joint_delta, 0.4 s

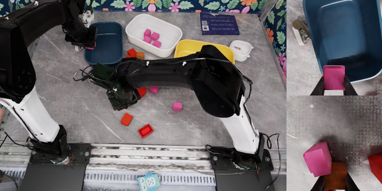R joints 67 127 95 -50 7 39, 194 103 21, 15 8 -99, 47 -88 0, 31. L joints -8 100 79 -49 0 0, 395 248 126, 33 -4 -94, -14 -99 0, 31. Camera -133 20 693, 48 2 -88, 3 -100 0

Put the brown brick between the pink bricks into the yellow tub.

R473444537400494495488 L500500500500500500487
